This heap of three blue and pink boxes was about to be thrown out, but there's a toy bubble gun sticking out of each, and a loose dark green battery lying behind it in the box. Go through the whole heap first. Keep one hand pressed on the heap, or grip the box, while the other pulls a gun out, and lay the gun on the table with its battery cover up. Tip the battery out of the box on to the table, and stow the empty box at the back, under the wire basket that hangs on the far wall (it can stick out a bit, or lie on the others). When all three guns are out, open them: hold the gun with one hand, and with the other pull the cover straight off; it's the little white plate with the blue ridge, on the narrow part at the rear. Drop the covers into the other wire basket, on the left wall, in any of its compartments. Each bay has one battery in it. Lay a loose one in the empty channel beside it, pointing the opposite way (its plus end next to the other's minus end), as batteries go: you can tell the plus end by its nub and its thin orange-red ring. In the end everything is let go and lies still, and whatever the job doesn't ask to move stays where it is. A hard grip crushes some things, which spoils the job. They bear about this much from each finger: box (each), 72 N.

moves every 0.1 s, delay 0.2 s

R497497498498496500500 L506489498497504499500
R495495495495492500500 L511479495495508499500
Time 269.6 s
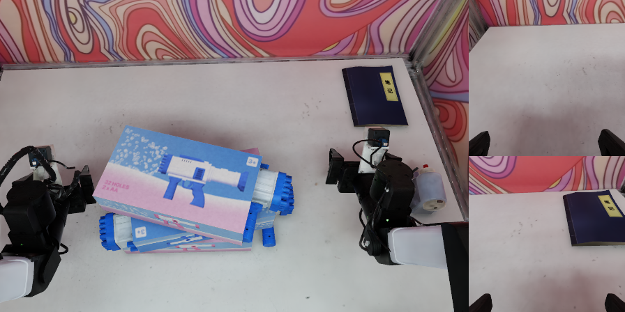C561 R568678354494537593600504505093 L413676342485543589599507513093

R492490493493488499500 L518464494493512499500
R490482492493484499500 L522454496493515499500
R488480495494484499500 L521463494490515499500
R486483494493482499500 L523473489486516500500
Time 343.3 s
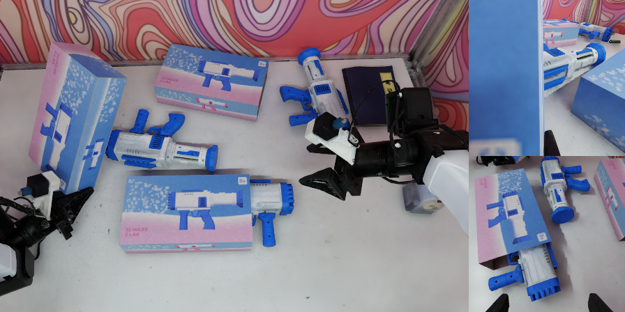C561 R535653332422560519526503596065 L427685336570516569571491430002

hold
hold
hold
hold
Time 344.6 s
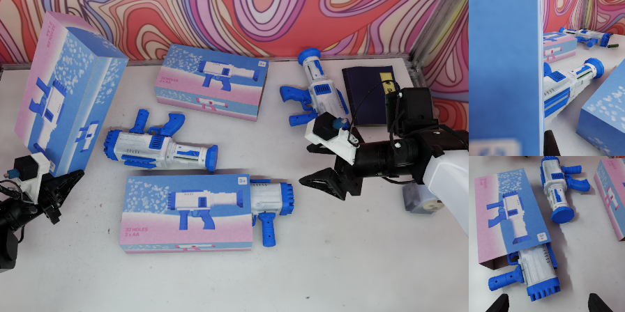C561 R535653332422560519526503596065 L426668340571518568568503427002

L535511511476513519499
L528508507482510516499
L525514507483507515499
L523522509482505514499
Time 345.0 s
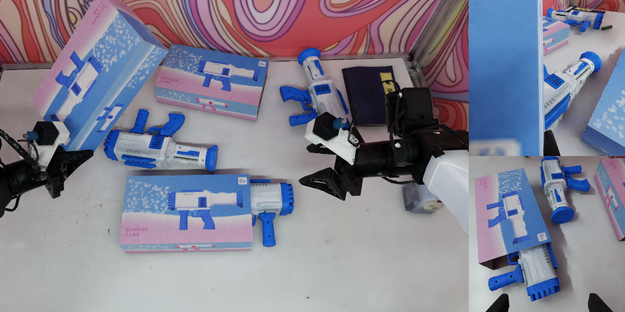C561 R535653332422560519526503596065 L432664347575535557559504420002

L526518517485505515499
L530510522489506516499
L529506523490505516499
L526505524491505516499
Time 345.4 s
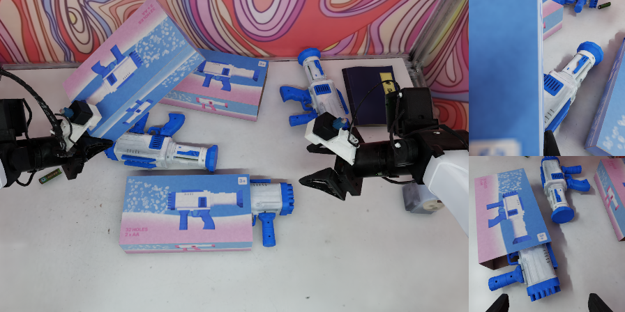C561 R535653332422560519526503596065 L442667355573553544550503413002

L526507523491505516499
L526508522490505517499
L526508520490505517499
L526507520491505517499
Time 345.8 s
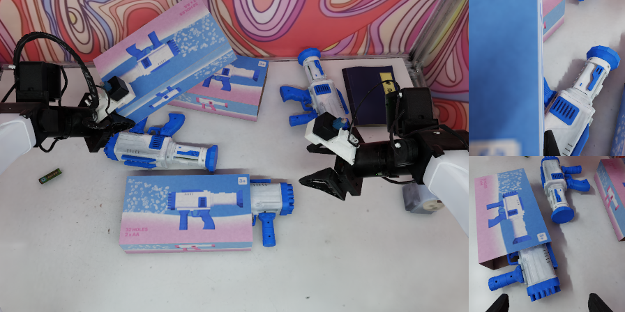C561 R535653332422560519526503596065 L452666367567564537542507410002

L526507519491504517499
L523507516491504516499
L521511514491503515499
L517515508490502514499
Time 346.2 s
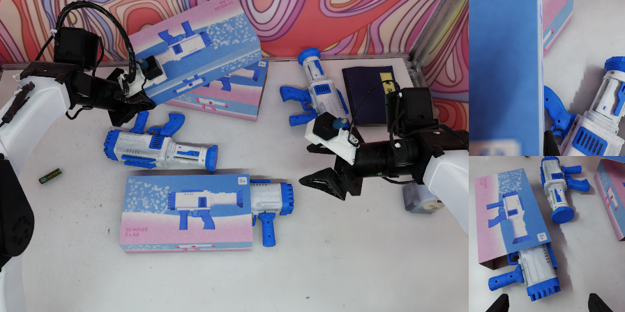C561 R535653332422560519526503596065 L462666379560574531535511407002

L511516502490500511499
L505521495490499510499
L500522489490498509499
L499520490492498508499
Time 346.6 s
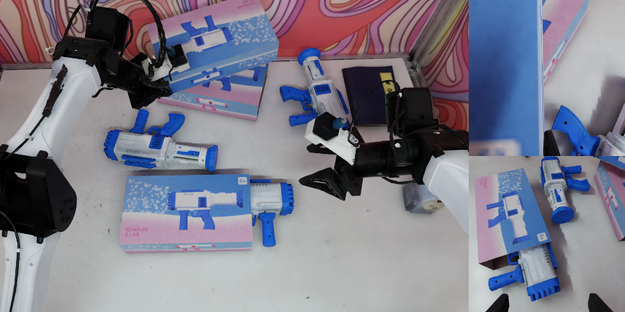C561 R535653332422560519526503596065 L469669388553580528530513405002

L499513492494498506499
L501507494496499504499
L502502494497499503499
L502501493497499502499
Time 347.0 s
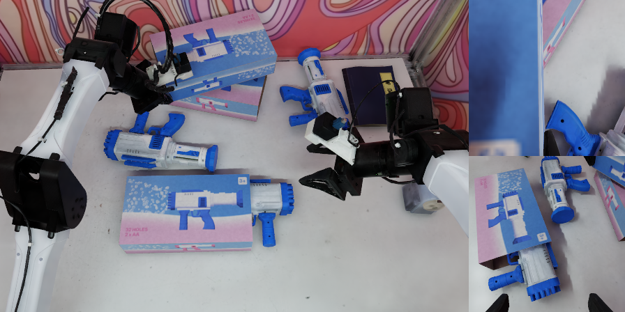C561 R535653332422560519526503596065 L468674387548584524531509405002

L502501493497500502499
L503504493497500502499
L503507494497500501499
L502509496
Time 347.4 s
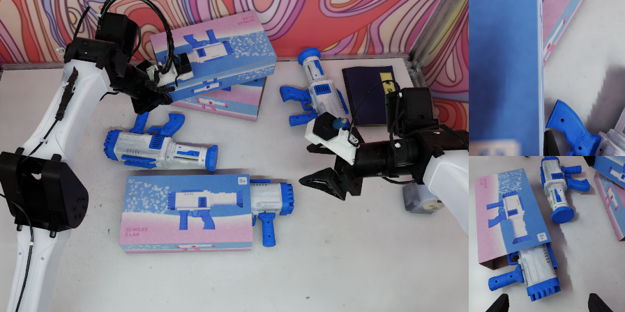C561 R535653332422560519526503596065 L468675387547585523531509405002

L500511497
L500508499
L500505500
L500504500501499502514
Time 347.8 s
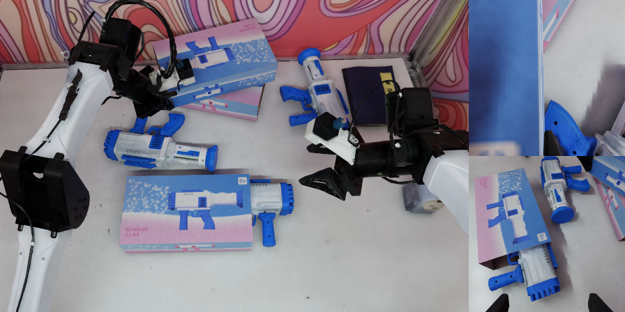C561 R535653332422560519526503596065 L469678385547586520530506405002

L500504500501499502508
L500502499501499502505
hold
L500495498
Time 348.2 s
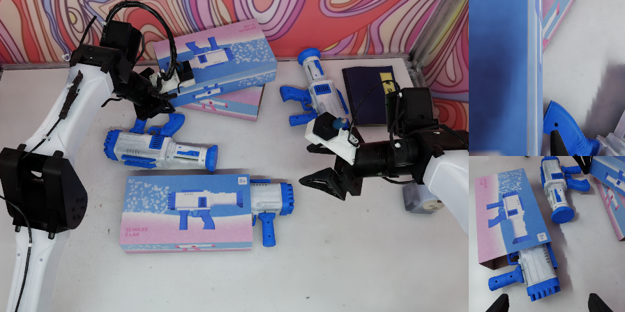C561 R535653332422560519526503596065 L469680385547586521530506405010

L500494498
L500494498
L501494498
L501494499
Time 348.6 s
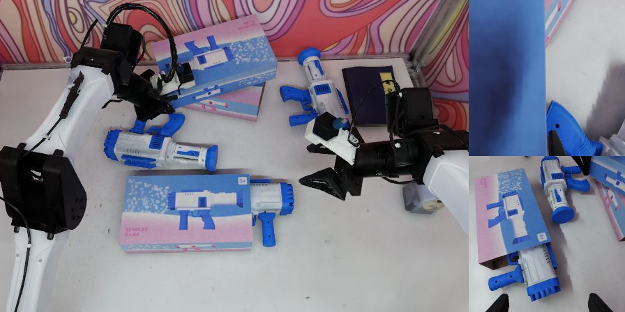C561 R535653332422560519526503596065 L469681386546586521530507405009

L501494499500500499513
L501495499500500499513
L500495499500500499508
L500495501
